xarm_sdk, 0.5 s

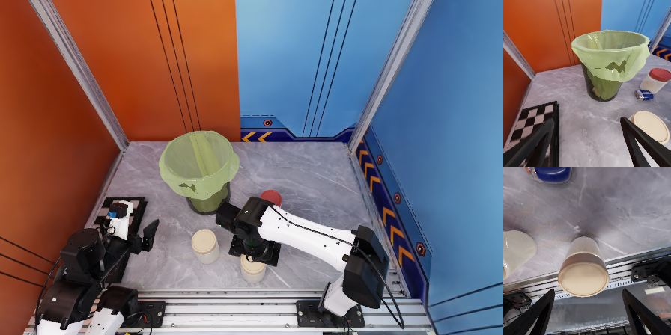R 131 -77 145, -4 -4 -100, -26 -96 5, 93. L 207 258 240, 91 -22 -35, -25 -97 -6, 93. Camera -117 -61 868, 64 -1 -77, 0 -100 0
right.set_servo_cartesian([130.5, -77.1, 144.6, 177.0, 1.3, -15.4])
right.set_gripper_position(839)
left.set_servo_cartesian([207.3, 257.8, 239.7, -169.5, -69.3, -24.5])
left.set_gripper_position(845)

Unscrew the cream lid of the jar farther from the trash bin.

right.set_servo_cartesian([135.7, -69.0, 124.2, 179.4, 0.5, -14.3])
right.set_gripper_position(850)
left.set_servo_cartesian([207.3, 257.8, 239.7, -169.4, -69.3, -24.4])
left.set_gripper_position(850)
